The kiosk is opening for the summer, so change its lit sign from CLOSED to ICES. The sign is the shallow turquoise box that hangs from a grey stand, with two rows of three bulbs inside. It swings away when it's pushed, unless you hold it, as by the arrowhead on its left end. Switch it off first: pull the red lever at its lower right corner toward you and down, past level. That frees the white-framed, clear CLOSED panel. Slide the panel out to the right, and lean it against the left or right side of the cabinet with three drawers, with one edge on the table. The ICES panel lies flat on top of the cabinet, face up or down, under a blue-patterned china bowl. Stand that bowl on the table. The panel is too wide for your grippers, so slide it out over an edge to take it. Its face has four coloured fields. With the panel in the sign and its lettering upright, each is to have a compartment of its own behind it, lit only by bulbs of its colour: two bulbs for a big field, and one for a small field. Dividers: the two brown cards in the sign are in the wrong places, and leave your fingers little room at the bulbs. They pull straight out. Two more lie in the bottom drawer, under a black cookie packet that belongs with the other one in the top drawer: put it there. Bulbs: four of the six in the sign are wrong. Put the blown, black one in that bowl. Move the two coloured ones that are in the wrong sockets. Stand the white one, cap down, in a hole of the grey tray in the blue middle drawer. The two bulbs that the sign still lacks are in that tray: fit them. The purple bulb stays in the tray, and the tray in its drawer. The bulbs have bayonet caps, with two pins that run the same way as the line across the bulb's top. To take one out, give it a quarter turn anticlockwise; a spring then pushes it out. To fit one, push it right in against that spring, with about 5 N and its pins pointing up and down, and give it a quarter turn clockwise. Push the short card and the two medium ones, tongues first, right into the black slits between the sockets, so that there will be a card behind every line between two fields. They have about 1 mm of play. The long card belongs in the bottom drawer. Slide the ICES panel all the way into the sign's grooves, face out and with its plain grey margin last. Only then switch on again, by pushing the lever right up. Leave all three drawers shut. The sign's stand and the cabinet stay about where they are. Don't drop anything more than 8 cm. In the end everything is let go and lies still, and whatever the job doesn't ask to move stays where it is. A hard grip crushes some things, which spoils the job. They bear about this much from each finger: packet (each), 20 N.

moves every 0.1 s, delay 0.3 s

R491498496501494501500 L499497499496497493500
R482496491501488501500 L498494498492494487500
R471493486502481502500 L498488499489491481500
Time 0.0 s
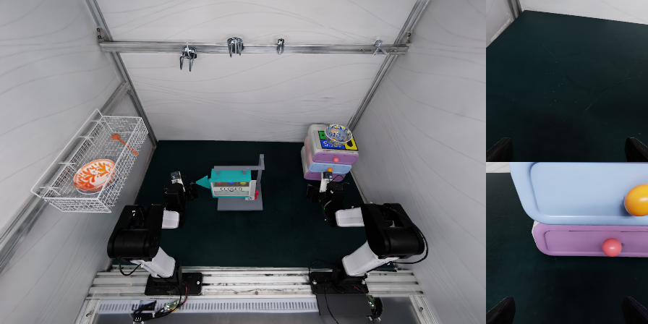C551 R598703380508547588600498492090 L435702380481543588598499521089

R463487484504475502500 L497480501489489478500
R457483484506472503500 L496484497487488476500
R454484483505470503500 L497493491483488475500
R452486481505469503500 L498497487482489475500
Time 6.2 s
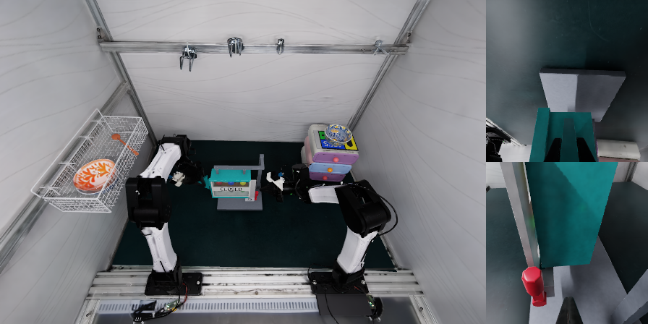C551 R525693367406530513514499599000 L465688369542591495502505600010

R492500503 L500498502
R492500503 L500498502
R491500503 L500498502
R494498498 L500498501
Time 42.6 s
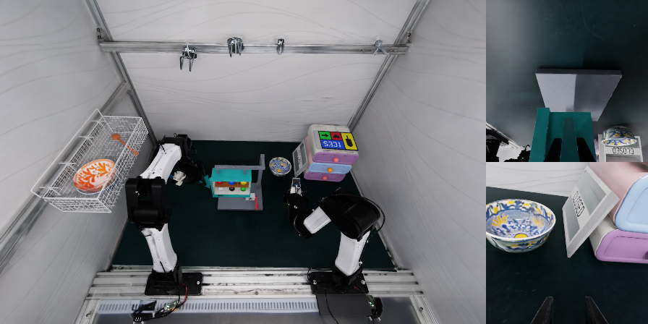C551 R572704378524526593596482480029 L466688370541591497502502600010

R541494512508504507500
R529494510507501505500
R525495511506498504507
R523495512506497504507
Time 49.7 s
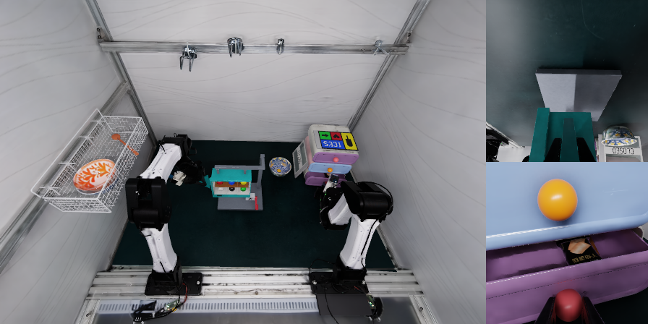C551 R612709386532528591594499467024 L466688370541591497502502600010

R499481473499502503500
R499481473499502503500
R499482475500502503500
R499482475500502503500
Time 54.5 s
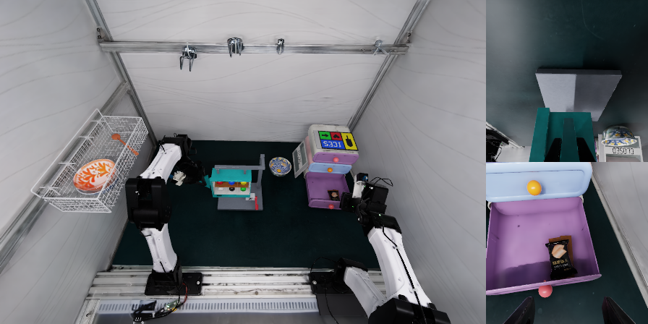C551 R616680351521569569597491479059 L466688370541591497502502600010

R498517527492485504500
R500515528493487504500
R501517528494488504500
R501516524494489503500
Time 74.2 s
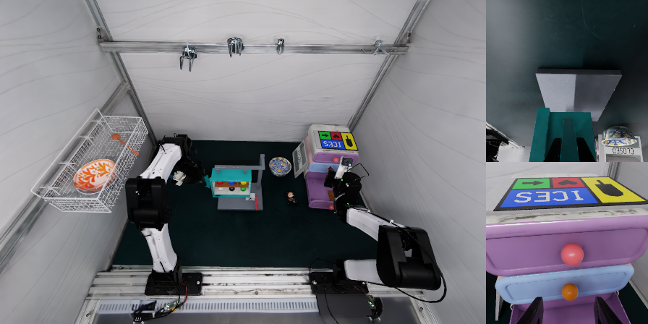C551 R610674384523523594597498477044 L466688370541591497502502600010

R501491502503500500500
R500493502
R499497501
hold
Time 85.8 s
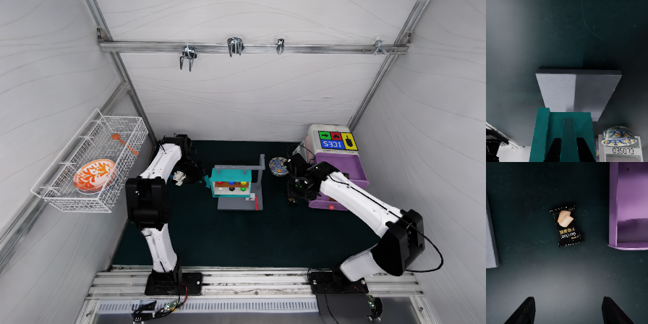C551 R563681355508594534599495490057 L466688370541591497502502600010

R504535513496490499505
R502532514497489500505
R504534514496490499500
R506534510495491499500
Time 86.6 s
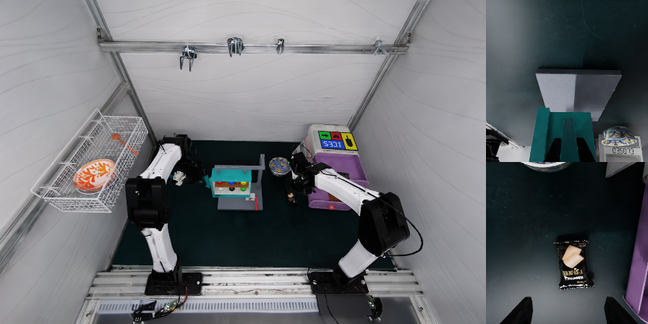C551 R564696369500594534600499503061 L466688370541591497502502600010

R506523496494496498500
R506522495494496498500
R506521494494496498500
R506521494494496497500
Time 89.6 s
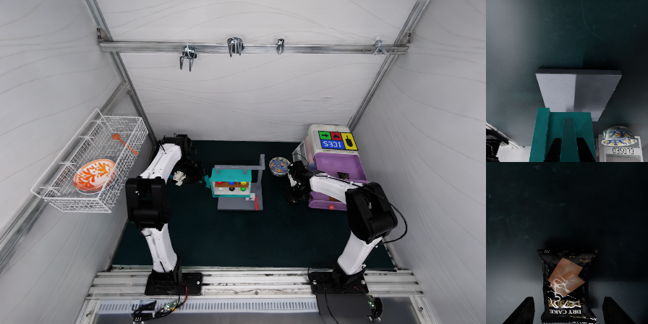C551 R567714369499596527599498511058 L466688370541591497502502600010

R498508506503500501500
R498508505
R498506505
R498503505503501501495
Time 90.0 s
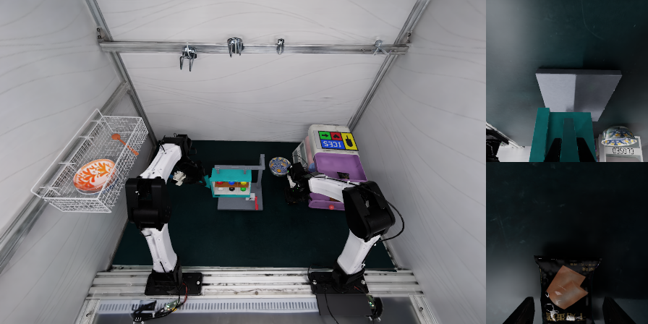C551 R567717370498596527599498511058 L466688370541591497502502600010

R498500505503501501495
R498499505
R498499505
R498499504
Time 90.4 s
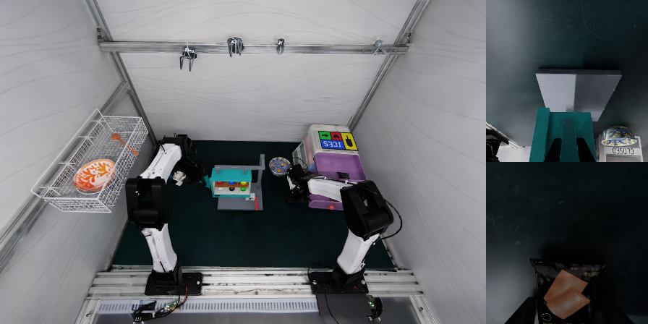C551 R567719370498596528599499511054 L466688370541591497502502600010

R499499503
R499500502501500500495
R499500501500500500495
R500500501500500500495
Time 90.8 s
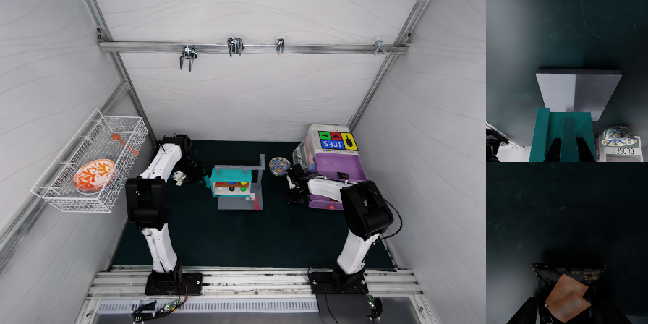C551 R566719370498596529599499511054 L466688370541591497502502600010

hold
hold
hold
hold
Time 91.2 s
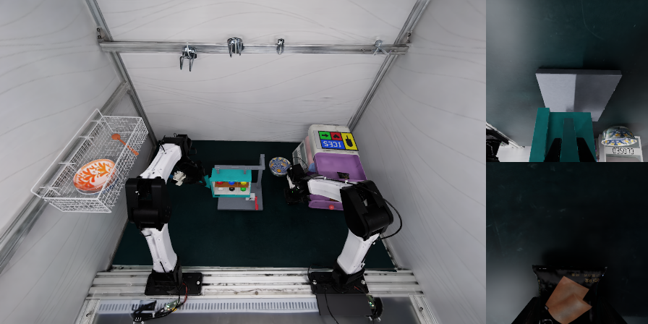C551 R566719371498596530599499511048 L466688370541591497502502600010

hold
R500499501500500500495
R500499501500500500495
hold
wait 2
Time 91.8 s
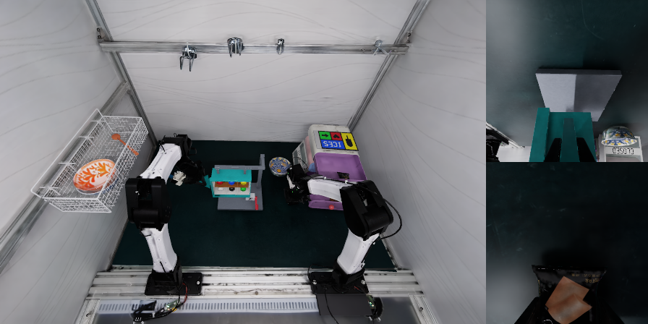C551 R566719371498596529599499511044 L466688370541591497502502600010

hold
hold
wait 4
R500500499500500500495
R500500499500500500495
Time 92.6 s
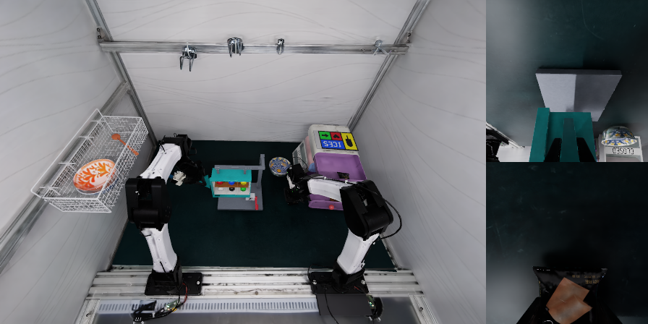C551 R566719371498595530599499511043 L466688370541591497502502600010

R500500499500500500495
hold
hold
hold
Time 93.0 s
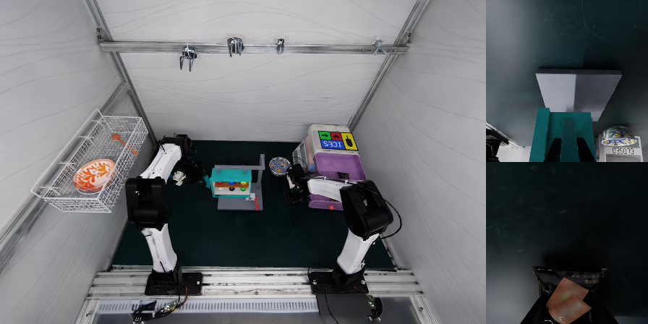C551 R566719371498595530599499511039 L466688370541591497502502600010

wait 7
R500489499
R500478499
R499463500
R497448503
R490436508503499501500
R485433508503499501500
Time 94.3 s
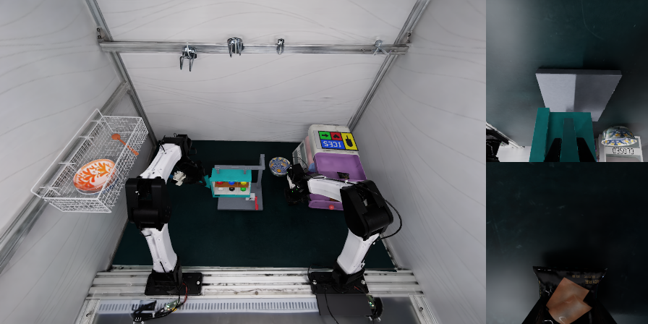C551 R567718370498596527599499511037 L466688370541591497502502600010

R478432507501498500500
R471432505499497499500
R468431505498497499500
R470438504496497497500
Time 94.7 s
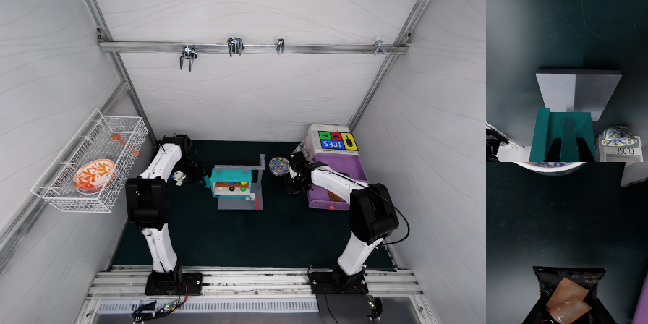C551 R562698375496595531599500511037 L466688370541591497502502600010

R479451500493499496500
R487458497492499495500
R506467493492502495500
R520473491493503495500
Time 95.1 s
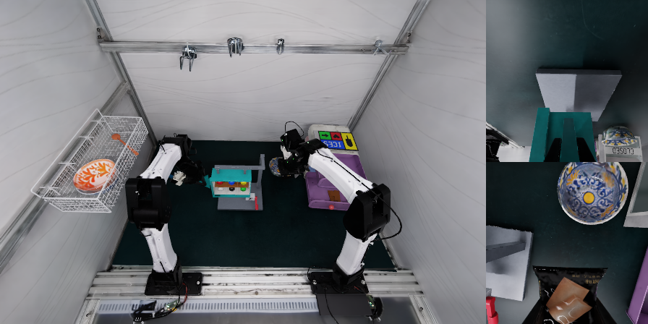C551 R551675381492593536599503515037 L466688370541591497502502600010

R537486487493505495500
R546494490495506496500
R547499492496506496500
R546494492499504498500
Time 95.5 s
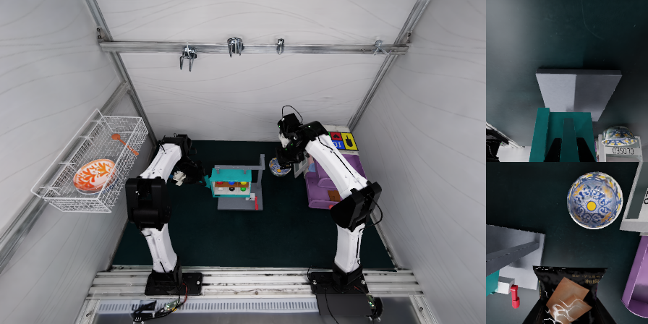C551 R550662382493594533599502515037 L466688370541591497502502600010

R543486492502503500500
R544484492504503501500
R532486495504501501500
R531488497504501501500
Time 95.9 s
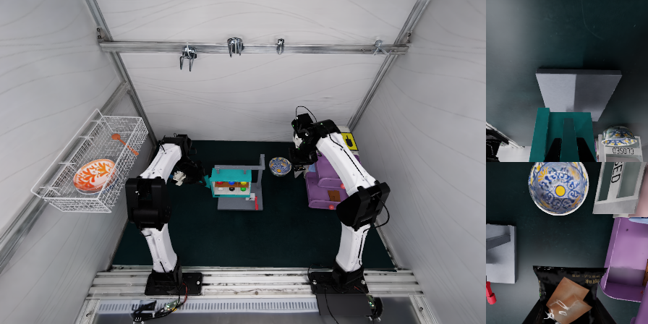C551 R567664380500597526600499505037 L466688370541591497502502600010

R532490499504501501500
R538492497504502501500
R532490498504501501500
R532487498505501500500
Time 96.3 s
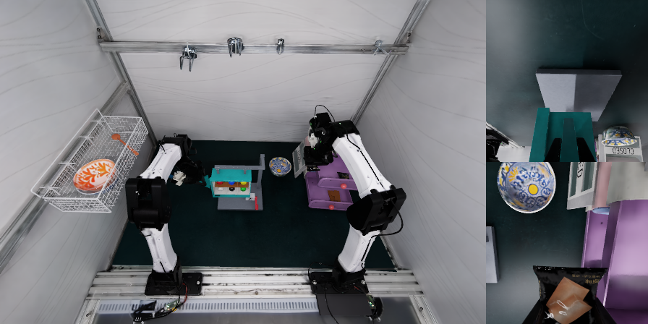C551 R578663379501596526600499500037 L466688370541591497502502600010

R531487499505501501500
R532489498504501501500
R530496498504501501500
R523502498504500500500
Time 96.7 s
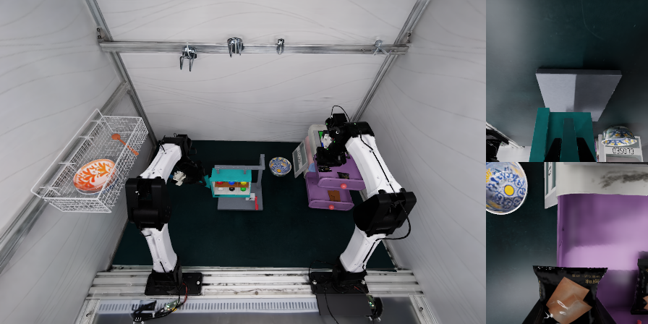C551 R591663378503597526600499494037 L466688370541591497502502600010

R514504498504498500500
R506503501505498500500
R501501504506497500500
R500500504506498501500
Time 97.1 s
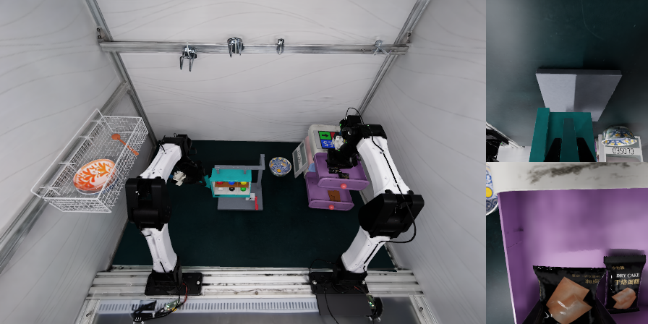C551 R601665377504597525599499489037 L466688370541591497502502600010

R500499504506498501500
R500499503506498500500
R500498503506498500500
R499498503506498500500
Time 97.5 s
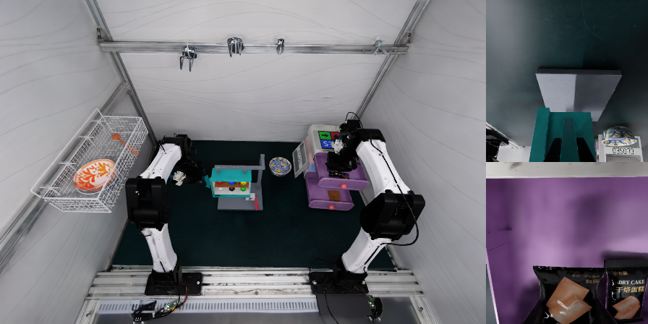C551 R602669376503597524599499490037 L466688370541591497502502600010

R499496504506498500500
R499494503506499500500
R499491503506499500500
R499489502505499500500
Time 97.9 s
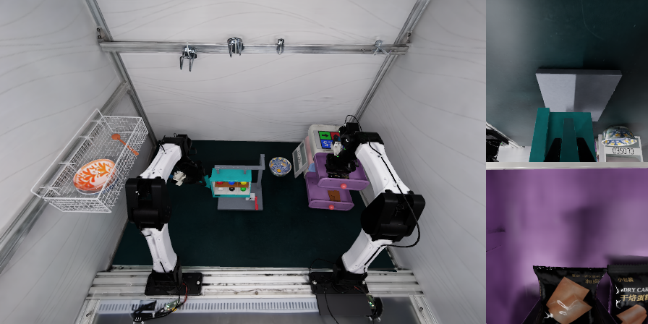C551 R602672376503597525600499490037 L466688370541591497502502600010

R499489502505499500500
R499490501505499500500
R499491501504499500500
R499494501503499500500
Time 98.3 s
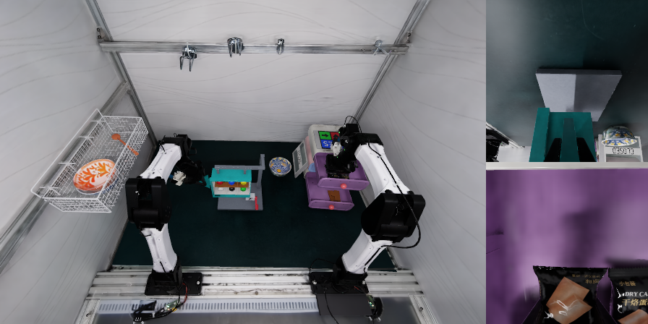C551 R602672377503597526600499490037 L466688370541591497502502600010

hold
R499502501
R500502500
R500502500
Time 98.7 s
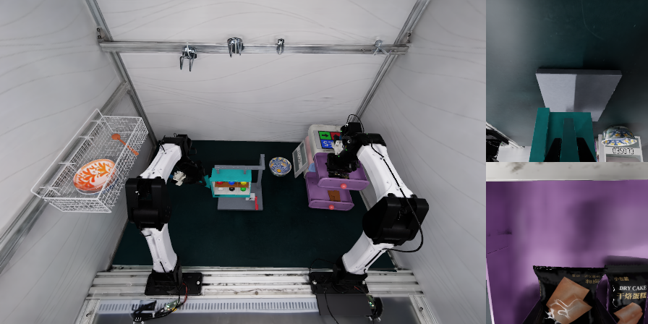C551 R602669377503595530600499491037 L466688370541591497502502600010

R500502500
R500502500
R500502500
R500502500
hold
R500502500
R501508500
R501514501
R501513501
R501509503
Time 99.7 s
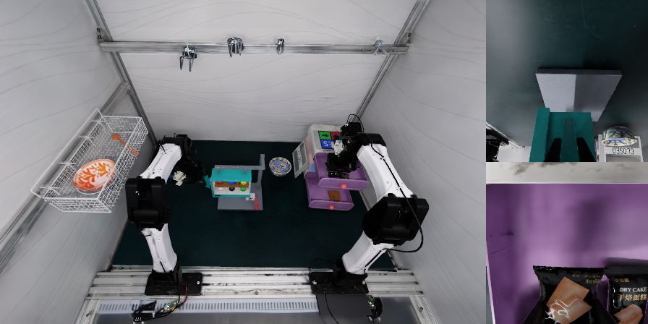C551 R602670377503595530600499491037 L466688370541591497502502600010

R501505505
R501506504
R501505503
R501505503
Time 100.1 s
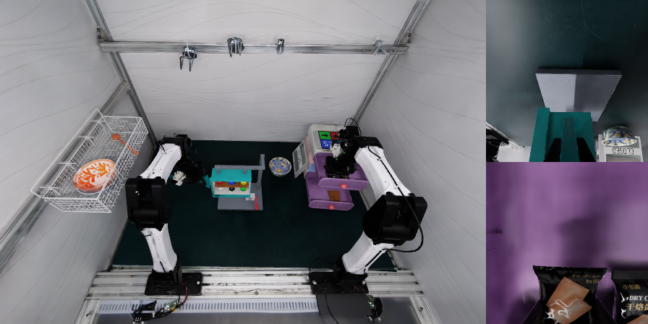C551 R602674377503596528600499491037 L466688370541591497502502600010

R501505503
R501503502
R501500502
R501497502
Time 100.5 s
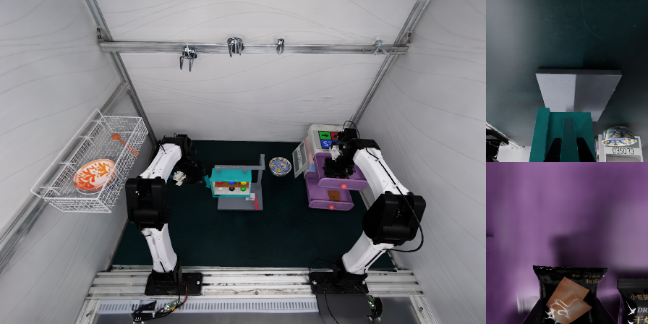C551 R602677377503596528600499491037 L466688370541591497502502600010

R501496502
R501495501
R501495501
R501495500
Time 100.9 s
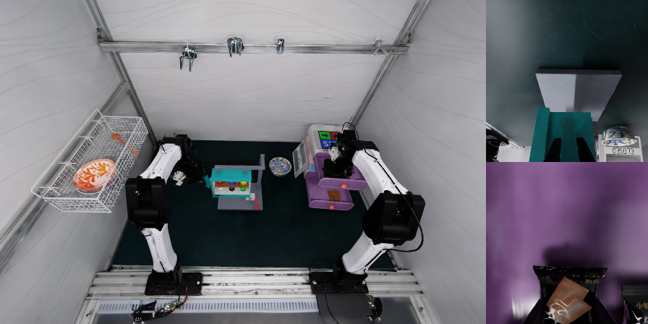C551 R602679377503596528600499491037 L466688370541591497502502600010

R501496500
R501496500
R501497500
hold
hold
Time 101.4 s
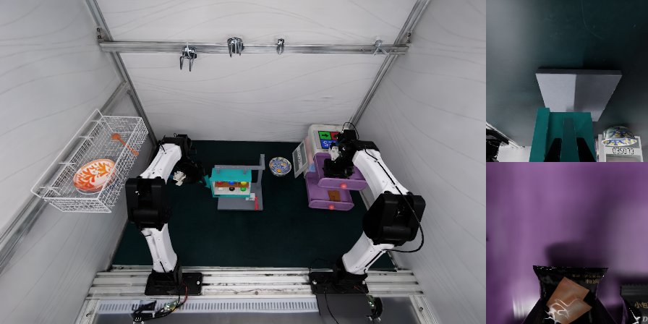C551 R602678377503596529600499491037 L466688370541591497502502600010

hold
R500500500500500500512
R500500500500500500512
R500500500500500500507
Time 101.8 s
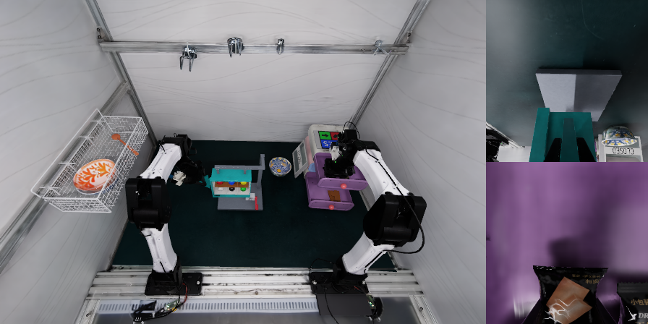C551 R602678377503595530600499491037 L466688370541591497502502600010

hold
hold
hold
R500490500
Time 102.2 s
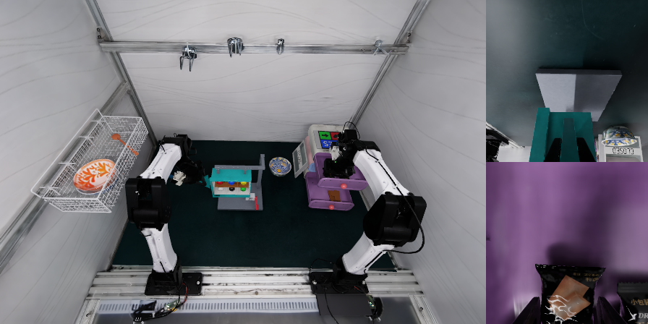C551 R602678377503595530600499491048 L466688370541591497502502600010

R500481500
R500466500
R500458499
R499460493498500500500
R499468487497501500500
R498481475500503499495
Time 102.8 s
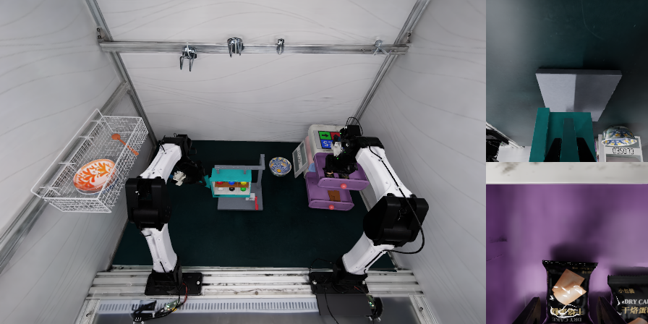C551 R602670379503594534600500491048 L466688370541591497502502600010

R496486468506505497495
R496483460513507496495
R496474463521508495495
R496474472525509494495
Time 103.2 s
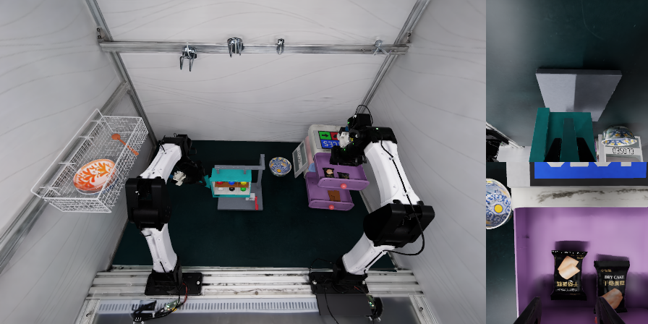C551 R602658376504592538600500491046 L466688370541591497502502600010

R498480478524510494495
R498490486522511494495
R500497490520512495495
R500509495519514496495
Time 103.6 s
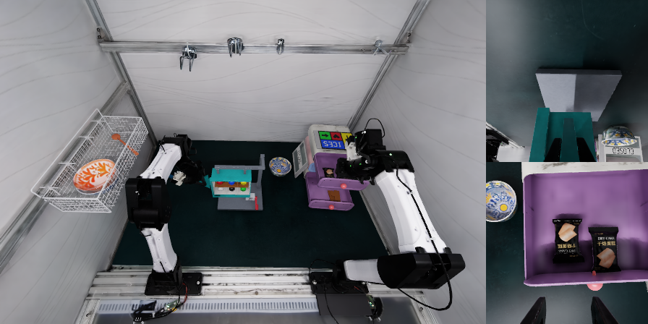C551 R600651360510584554599498486039 L466688370541591497502502600010

R500517498519515496495
R500526505517515497495
R500530512516515498495
R502523516514514499495
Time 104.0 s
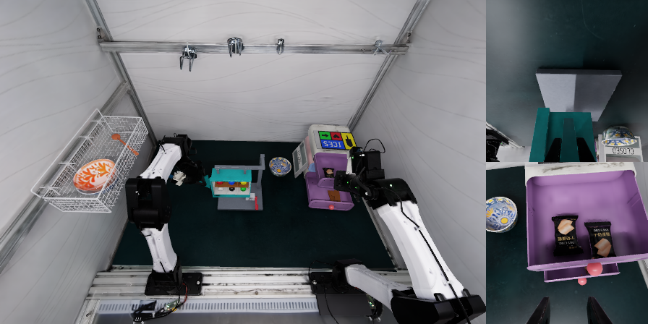C551 R597652352517572567598496479032 L466688370541591497502502600010

R501522516513513500495
R500520515514513500495
R501515514511510500495
R502507513508508499495
